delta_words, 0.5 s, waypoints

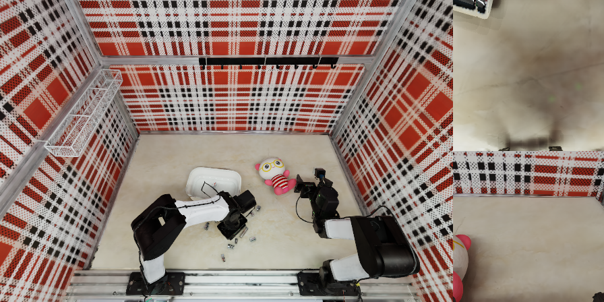R 358 770 492, 7 22 97, 100 -4 -6, 87. L 32 867 291, 13 99 -5, 75 -7 65, 23. Camera 886, 0 77 64, 100 0 0

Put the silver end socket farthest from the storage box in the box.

R right 0 L left 27 up 99 away 85 tipaway 7 cw 22 tipleft 5 close 23
